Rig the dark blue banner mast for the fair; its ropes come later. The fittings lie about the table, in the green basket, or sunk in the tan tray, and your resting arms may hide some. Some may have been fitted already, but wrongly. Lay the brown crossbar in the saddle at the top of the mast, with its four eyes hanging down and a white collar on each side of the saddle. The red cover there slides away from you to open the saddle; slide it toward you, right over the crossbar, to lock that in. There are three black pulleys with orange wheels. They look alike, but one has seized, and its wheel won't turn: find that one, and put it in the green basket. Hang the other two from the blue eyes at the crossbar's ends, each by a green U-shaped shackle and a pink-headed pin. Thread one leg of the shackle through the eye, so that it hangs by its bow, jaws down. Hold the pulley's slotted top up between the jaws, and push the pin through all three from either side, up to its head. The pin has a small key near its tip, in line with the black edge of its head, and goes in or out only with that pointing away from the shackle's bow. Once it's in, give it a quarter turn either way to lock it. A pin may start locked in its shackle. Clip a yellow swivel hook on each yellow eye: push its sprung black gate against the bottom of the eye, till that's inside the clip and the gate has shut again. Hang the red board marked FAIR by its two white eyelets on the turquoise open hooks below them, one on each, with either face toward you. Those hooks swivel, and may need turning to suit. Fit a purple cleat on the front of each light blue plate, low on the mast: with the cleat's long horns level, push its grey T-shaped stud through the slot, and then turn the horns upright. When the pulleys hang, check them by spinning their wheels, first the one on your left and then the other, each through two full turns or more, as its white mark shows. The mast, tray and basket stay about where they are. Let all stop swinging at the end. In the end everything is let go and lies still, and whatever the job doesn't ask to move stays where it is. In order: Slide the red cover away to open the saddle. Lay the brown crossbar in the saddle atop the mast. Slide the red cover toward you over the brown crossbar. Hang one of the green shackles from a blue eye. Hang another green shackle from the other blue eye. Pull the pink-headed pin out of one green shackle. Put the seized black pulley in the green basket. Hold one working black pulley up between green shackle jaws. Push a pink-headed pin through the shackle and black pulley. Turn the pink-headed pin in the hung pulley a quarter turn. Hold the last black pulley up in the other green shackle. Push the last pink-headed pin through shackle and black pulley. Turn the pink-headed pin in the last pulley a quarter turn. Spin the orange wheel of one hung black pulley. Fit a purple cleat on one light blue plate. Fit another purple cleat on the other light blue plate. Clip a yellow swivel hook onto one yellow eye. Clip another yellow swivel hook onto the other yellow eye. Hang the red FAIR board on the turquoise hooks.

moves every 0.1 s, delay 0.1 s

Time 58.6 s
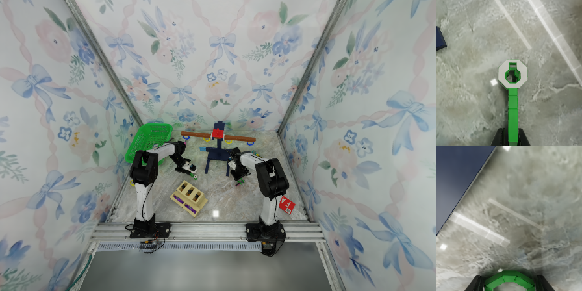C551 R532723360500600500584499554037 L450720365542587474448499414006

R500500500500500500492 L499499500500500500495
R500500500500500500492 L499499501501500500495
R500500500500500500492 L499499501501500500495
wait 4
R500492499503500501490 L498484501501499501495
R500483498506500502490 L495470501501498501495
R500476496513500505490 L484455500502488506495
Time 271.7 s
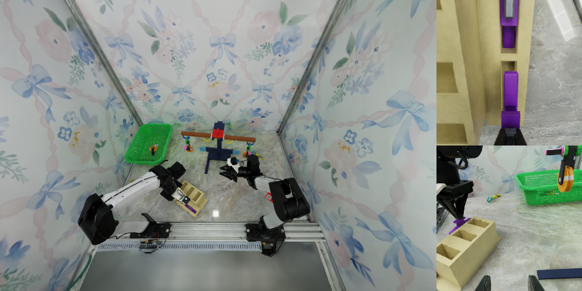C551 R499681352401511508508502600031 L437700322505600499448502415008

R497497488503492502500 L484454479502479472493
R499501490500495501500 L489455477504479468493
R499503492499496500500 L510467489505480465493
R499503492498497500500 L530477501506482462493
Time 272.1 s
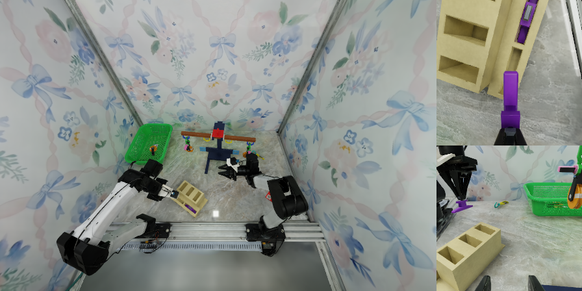C551 R498679350400508504504498600031 L431686318536592515482523404008

R499504493498497500500 L552486518505484458493
R499504495497498500500 L564486536506483453493
R500504496 L572482549504486449493
R500504498 L576475555504490446493
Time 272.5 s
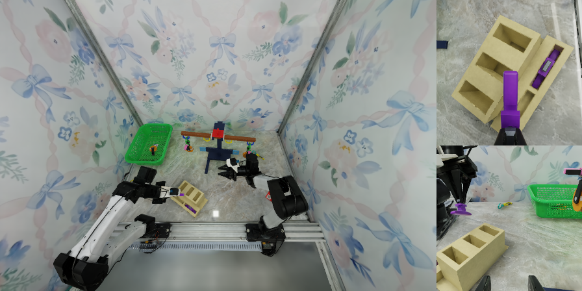C551 R498679349400508502502497600031 L444689321562575521504524403008

R501504499 L579467560501497445493
R501504499 L580462561500503444493
R501504499 L581458560498511446493
R501503499 L583457558497517446493
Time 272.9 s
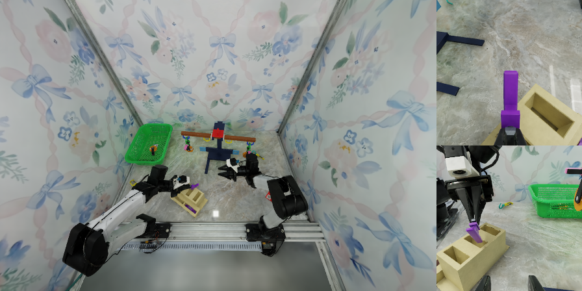C551 R498680349400508502501498600031 L465691337588545518517505402008

R500502500 L573457548499520453493
L564459539501521460493
L548458528505518468493
L532455519511513476493
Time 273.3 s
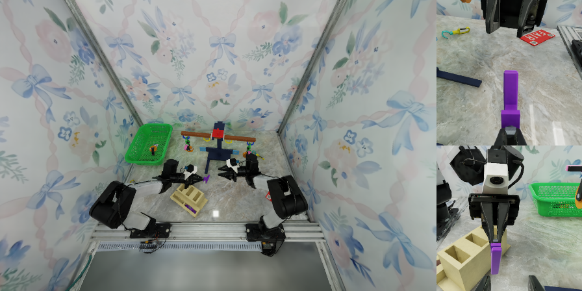C551 R498680349400508502501499600031 L479692346597522505508489401008

L516456509514508483493
L508462504514505488493
L506471505511503492493
L505478506510501494493
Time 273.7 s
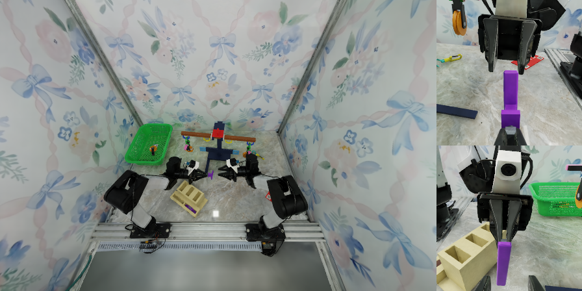C551 R498680349400508502502500600031 L482685347599510500500493400008

L505481506509501495493
L504485505508500496493
L503491503505500498493
L501498502
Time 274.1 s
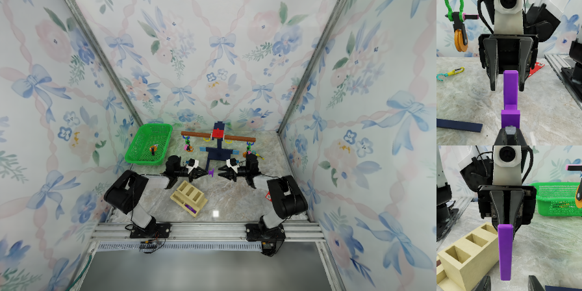C551 R498680349400508502502500600031 L483680348600506499499500400008

hold
L500501501
L500502501
L500502501
L500502501
L500502501
L500502501
L500502501
L500502501
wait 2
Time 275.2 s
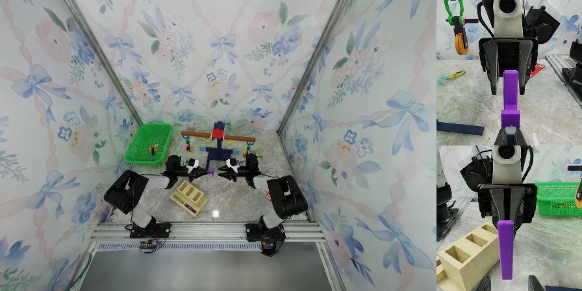C551 R498680349400508502502500600031 L483680348600507500500500400008

hold
hold
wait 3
R491500499
R482501498501500501500
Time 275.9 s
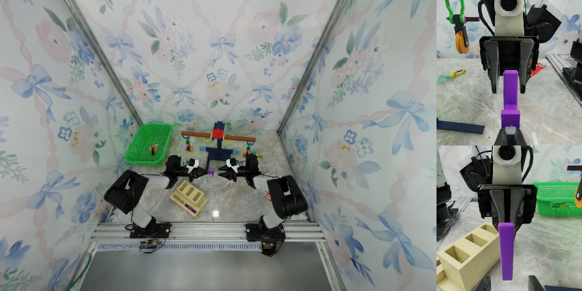C551 R498680349400509502502500600031 L483681348600507500500500400008

R475500499
R474499502502502502500
R480496505503503502500
R484493507504503502500
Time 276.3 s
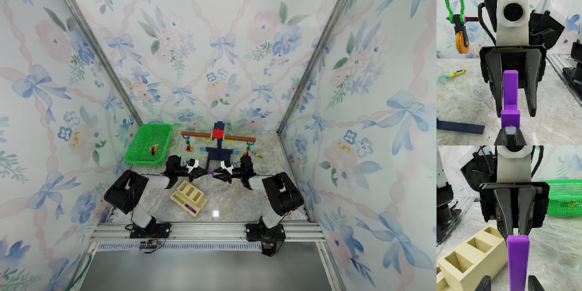C551 R489683346400509499499503600031 L483681348600507500500500400008

R491491508504503502500
R495490507505503502500
R498491507505502502500
R499491506504501502500
